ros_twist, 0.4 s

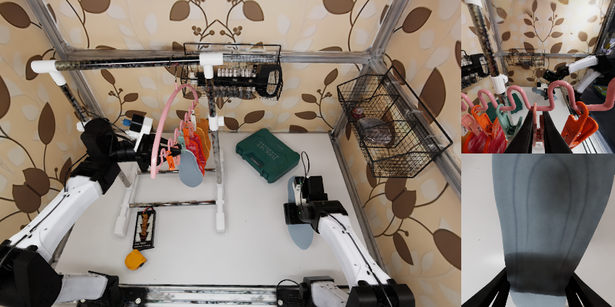R 257 -289 108, 43 2 -90, 8 -100 1, 71. L 294 87 399, 6 -100 -1, -100 -6 1, 14. Camera -120 -65 887, 64 1 -77, 1 -100 0

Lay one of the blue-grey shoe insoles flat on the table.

right_twist: {linear: {x: -0.004, y: -0.110, z: -0.041}, angular: {x: -0.04, y: 0.30, z: 0.04}}
right_gripper: {position: 0.068}
left_twist: {linear: {x: 0.001, y: 0.000, z: 0.000}, angular: {x: 0.00, y: 0.00, z: 0.00}}
left_gripper: {position: 0.007}
